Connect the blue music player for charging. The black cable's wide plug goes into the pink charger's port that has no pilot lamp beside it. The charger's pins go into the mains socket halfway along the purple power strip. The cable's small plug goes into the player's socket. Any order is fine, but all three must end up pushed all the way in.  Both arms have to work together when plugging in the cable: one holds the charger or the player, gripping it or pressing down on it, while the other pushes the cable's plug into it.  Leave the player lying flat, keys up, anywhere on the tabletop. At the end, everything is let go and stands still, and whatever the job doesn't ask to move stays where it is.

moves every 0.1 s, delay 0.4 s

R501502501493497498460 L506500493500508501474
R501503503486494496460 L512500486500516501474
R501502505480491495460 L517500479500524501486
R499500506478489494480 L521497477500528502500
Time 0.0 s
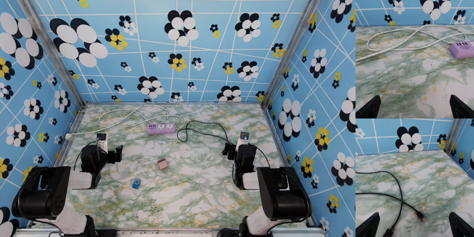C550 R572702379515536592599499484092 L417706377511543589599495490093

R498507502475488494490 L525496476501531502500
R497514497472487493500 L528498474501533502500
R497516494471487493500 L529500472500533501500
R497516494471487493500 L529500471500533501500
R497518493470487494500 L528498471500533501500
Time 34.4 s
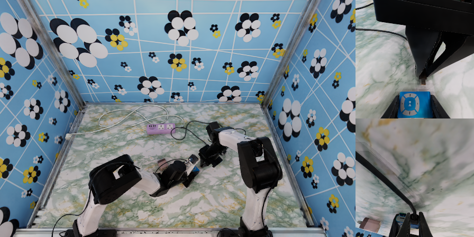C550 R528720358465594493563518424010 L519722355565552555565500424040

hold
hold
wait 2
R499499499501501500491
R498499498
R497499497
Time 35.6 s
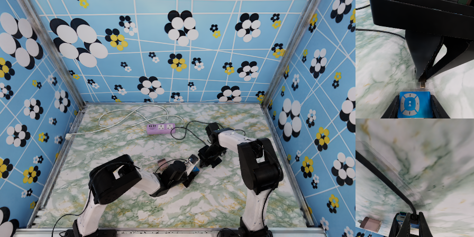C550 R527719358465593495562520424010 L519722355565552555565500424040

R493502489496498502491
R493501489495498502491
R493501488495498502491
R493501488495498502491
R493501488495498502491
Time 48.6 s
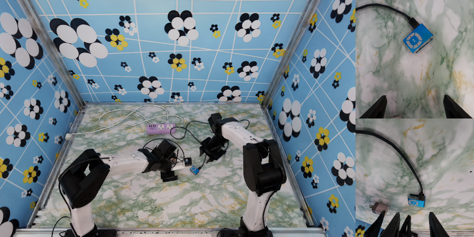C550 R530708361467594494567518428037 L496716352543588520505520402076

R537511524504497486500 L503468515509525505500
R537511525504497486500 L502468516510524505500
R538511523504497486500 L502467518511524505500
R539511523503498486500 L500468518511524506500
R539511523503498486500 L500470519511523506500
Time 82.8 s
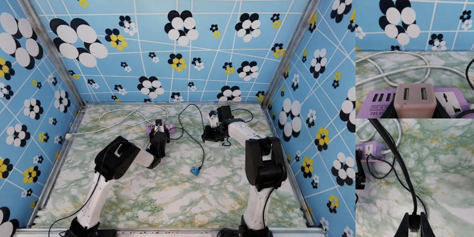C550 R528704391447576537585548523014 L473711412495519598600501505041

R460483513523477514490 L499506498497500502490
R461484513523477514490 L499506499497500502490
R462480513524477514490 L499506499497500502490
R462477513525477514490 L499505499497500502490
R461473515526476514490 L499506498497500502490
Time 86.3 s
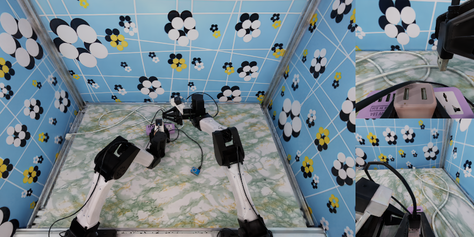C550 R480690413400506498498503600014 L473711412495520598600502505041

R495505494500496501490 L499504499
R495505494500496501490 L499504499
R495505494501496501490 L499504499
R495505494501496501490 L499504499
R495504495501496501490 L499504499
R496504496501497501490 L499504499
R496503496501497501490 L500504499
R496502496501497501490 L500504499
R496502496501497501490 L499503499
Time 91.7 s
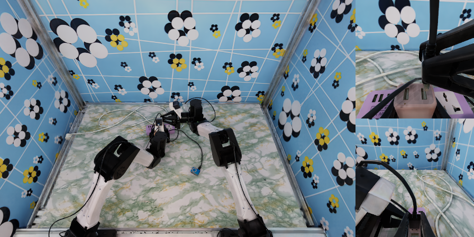C550 R477695411400502497497500600014 L473711412495520598600502505041

R499511501498500499490 L500503500
R499510501 L500503500
R499508501 L499503500
R499505500 L499503500
R500503500 L500503500
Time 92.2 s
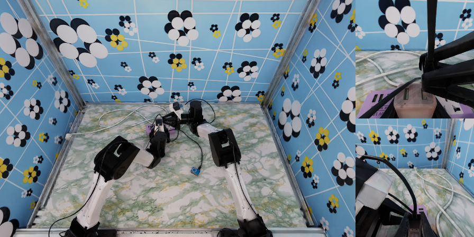C550 R477698411400502497497501600014 L473711412495520598600502505041

L500503500
L500503500
L499503500
L499503500
L499503500
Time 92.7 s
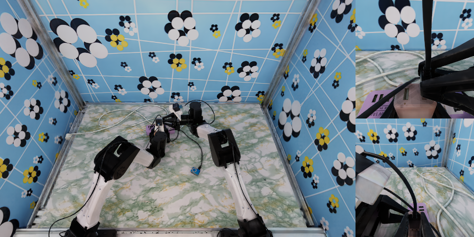C550 R477699411400503497497502600014 L473711412495520598600502505041

L499503500
L500503500
L500503500
L500503500
R500504500 L499503500
R501507500498500499490 L499503500
R501508499 L500503500
R501508499 L500503500
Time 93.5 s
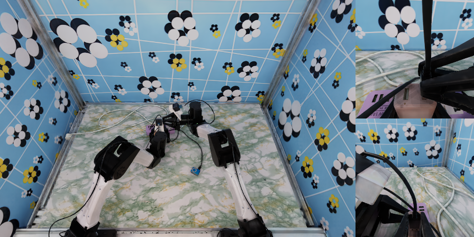C550 R477699411400503497497502600014 L473711412495520598600502505041

R501508499 L500503500
R501508499497501499490 L499503500
R501508499497501499490 L500503500
R501508499497501499490 L500503500
R501508500497501499490 L500503500
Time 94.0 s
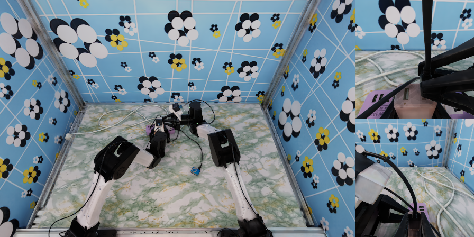C550 R477699411400503496496501600014 L473711412495520598600502505041

R501508500497501499490 L500503500
R500508499497501499490 L500503500
R501508499497501499490 L500503500
R501508499497501499490 L500503500
R501508500497501499490 L500503500
R501508500497501499490 L500503500
R501508500497501499490 L500503500
R501507500497501499490 L500503500
R501508500497501499490 L499503500
R501507499497501499490 L499503500
R501508499497501499490 L500503500
R501508499497501499490 L500503500
R501508499497501499490 L500503500
R501507499497500499490 L500503500
R501507499497500499490 L500503500
R501507500497501499490 L500503500
R501507500497501499490 L500503500
R501507500497501499490 L500503500
R501508500497501499490 L500503500
R500515499495501499490 L500503500
R500522498493500498490 L499503500
R501528497491500497490 L500503500
R501533496489501497490 L500503500
R501538496487501496490 L500503500
R501544495485501495490 L500503500
R501544495485501495490 L500503500
R502548494483501495490 L499503500
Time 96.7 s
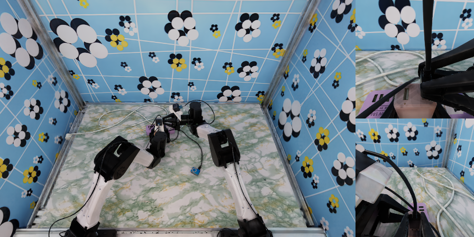C550 R477699411400502496496501600014 L473711412495521598600502505041

R502552493482501494490 L499503500
R502554492481501494490 L500503500
R502554492481501493490 L500503500
R502557492480501493490 L500503500
R502560491478501493490 L500503500
R503563491477501492490 L500503500
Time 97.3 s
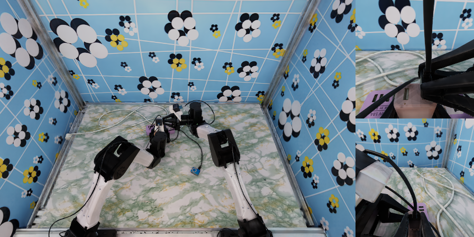C550 R477699411400502496496500600014 L473711412495521598600502505041

R503565490476501492490 L500503500
R503559490478501493490 L500503500
R503559490478501493490 L500503500
R503559490478501493490 L500503500
R503559490478501493490 L499503500
R503559490478501493490 L500503500
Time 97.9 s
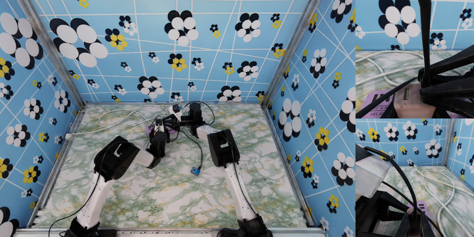C550 R477701411400502497497502600014 L473711412495521598600502505041

R503559490478501493490 L500503500
R503559490478501493490 L500503500
R503559490478501493490 L500503500
R503559490478501493490 L500503500
R502544492484500494490 L500503500
R502529495489500496490 L500503500
R501524496491500497490 L500503500
R501512498495500498490 L500503500
R500501500499500500490 L500503500
R500497501500500500519 L500503500
R500494501501500500519 L500503500
R500488502503500501516 L500503500
R497480497506498502500 L500503500
R509472497504501502500 L499501500
R522465497502504501500 L498498500500500501490
R530459497500506500500 L498496500
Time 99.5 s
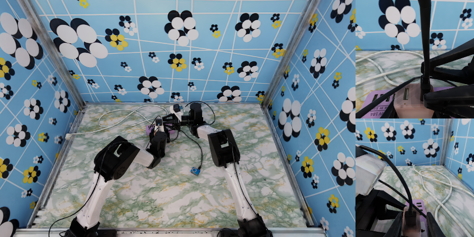C550 R478701412400503499499503600031 L473711412495521598600502505041

R534453500502512501500 L498493501502500500540
R534447503506517502500 L499491502503500499540
R534444506510522502500 L499484504505499497535
R534442511514525503500 L507473507509501492500
R531443513515524503500 L508467494507502493500
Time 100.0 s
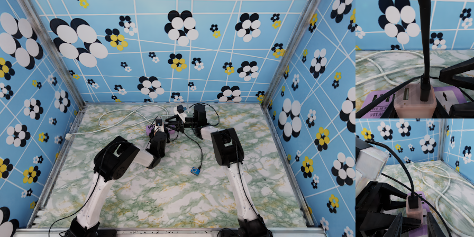C550 R486703410400506505505512599031 L473712412495522597600504505045

R530444515516523503500 L508461480506502494500
R527445514515520503500 L508457471505502494500
R518447512515514503500 L512451468507501492500
R511448511515509503500 L515440472512500488500
R506450509515505504500 L514430478516499484500
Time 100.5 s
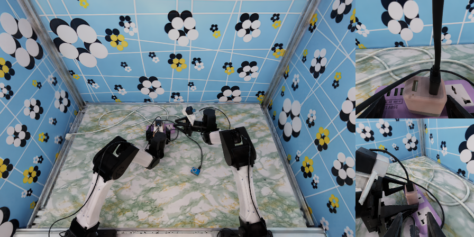C550 R498700409406511532533514593031 L469714406491528596599512506080

R505453507514503504500 L513431490518498482500
R504453505513502504500 L512435494518497481500
R503454504513502503500 L512440496517497480500
R503455504512502503500 L512442494517497480500
R504454504512502503500 L513441496518497479500
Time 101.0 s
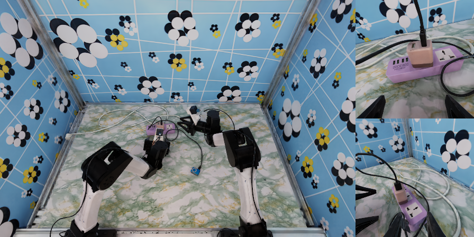C550 R501699411409511540542511590031 L470711391492534594598521501080

R504454504513501503500 L513441500518497478500
R504454503513501503500 L513442502517497478500
R503454503513501503500 L513443503517497478500
R503454503512501504500 L513444503517498478500
R503454503512501504500 L513445502517498478500
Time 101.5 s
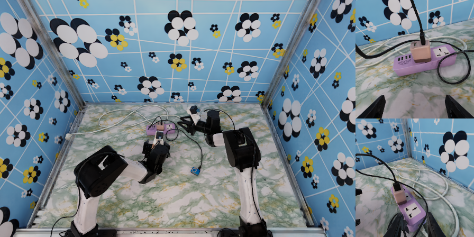C550 R501699411410511541542511590031 L470708385491534594597523501080

R503454503513501503500 L513447503517498478500
R503454503513501503500 L514447506517498478500
R503453504513501503500 L514447509517498478500
R504453504513501503500 L514448510517498477500
R503453504513501503500 L514448511517498477500
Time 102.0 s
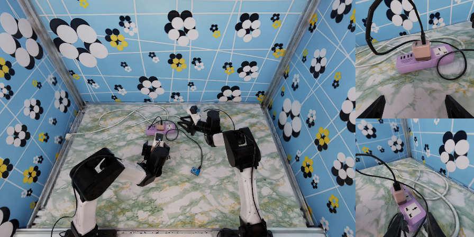C550 R501699411410511541542512590031 L470707382491534594597524501080

R503454504513501503500 L514448511517498477500
R503453503513501503500 L514448511517498478500
R503454504513501503500 L514448511517498478500
R504453504513501503500 L514448511517498478500
R503453504513501503500 L514448511517498478500
R503454504513501503500 L514448511517498477500
R503453503513501503500 L514451511516499478500
R503454504513501503500 L514454511515499480500
R503454504513501503500 L514456510515499481500
R503454504513501503500 L514456510515499481500
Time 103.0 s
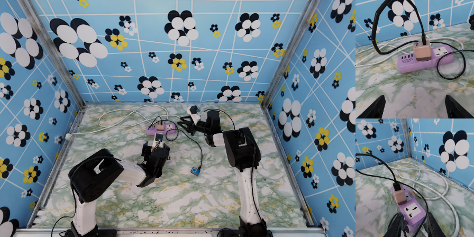C550 R501699411410511541542512590031 L470705381490532594598522503080

R504453504513501503500 L514456511515499481500
R504453504513501503500 L513456511515499481500
R502457503512501503500 L513456511515499481500
R502463502511501503500 L513456511515499481500
R502467502509501503500 L513456511515499481500
R502468502509501503500 L513456511515499481500
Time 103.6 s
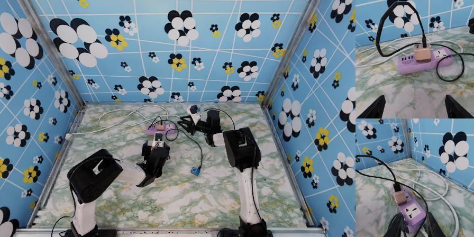C550 R501697411410510541542510590031 L470705381490532594598521503080

R502468502509500502500 L513458511514499482500
R502469502509500502500 L512464509513500484500
R502469502508501502500 L509474506510500488500
R502469502508500502500 L506482504508500491500
R502469502508500502500 L505485504507500493500
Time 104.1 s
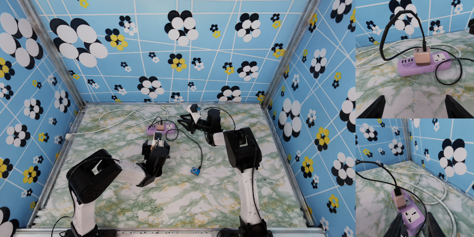C550 R501695411410509542542509590031 L471700382491528595599514505080

R502469502508501502500 L505485504507500493500
R502469502508500502500 L505485504506500493500
R502469502508500502500 L505486504506500493500
R502469502508500502500 L505486504506501493500
R502469502508500502500 L505486504506501494500
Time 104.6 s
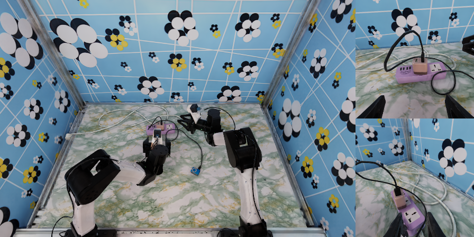C550 R501695411410509542542509590031 L472697383492525596599510505080

R502469502508500502500 L505486504506501494500
R501471502508500502500 L505486504506501494500
R501478501506500502500 L505486504506501494500
R500487501504500501500 L505486504506501494500
R499494501 L505487503505501494500
R499496501 L504490503504501495500
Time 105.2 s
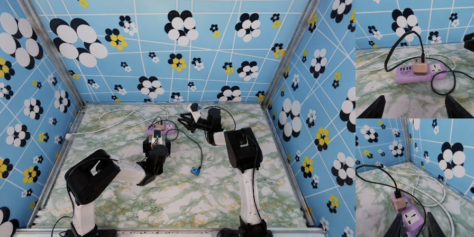C550 R502690412410507542543506590031 L472697383492525596599510506080

R499496501 L503492502503501496500
R499496501 L503493502503501497500
R499496501 L503494502503501497500
R500496501 L503495502502501497500
R500496501 L502496501
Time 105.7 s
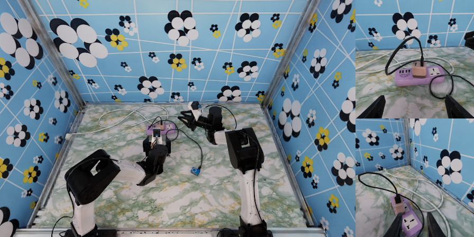C550 R502688412410505542543504590031 L473695384493523597600506506080

R500496501 L502497501
R500497501 L502497501
R500496501 L502497501
R500497501 L502497501
R499498500 L502497501
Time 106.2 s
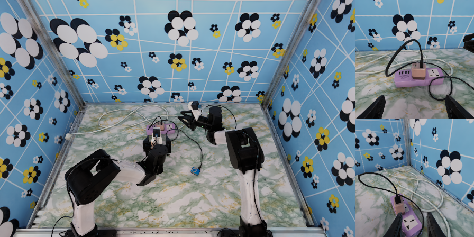C550 R502688412410505542543503590031 L473695384493522597600505506080

R500498500 L502497501
L502497501
L501498501
hold
hold
hold
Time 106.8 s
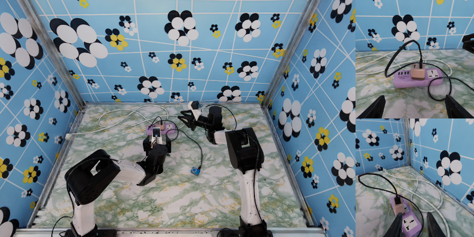C550 R502688412410505543543503590031 L473694384494521598600504505080

hold
hold
hold
hold
hold
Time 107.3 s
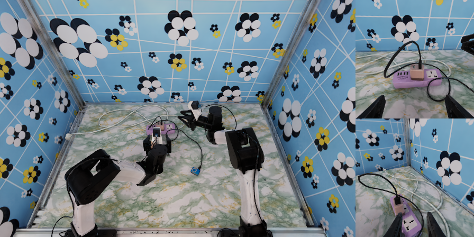C550 R502688412410505543543503590031 L474694384494521598600504505080

hold
hold
hold
hold
hold
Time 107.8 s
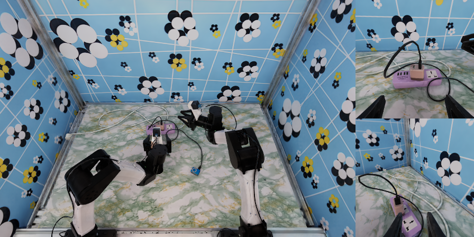C550 R502687412410505543543503590032 L474694384494521598600504505080

hold
hold
hold
hold
hold
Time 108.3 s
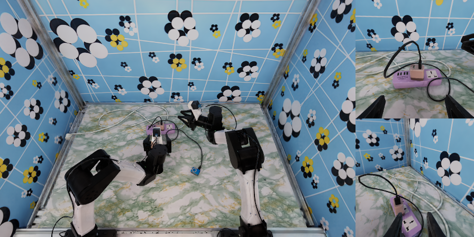C550 R502687412410504543543503590032 L474694384494521598600504505080

done
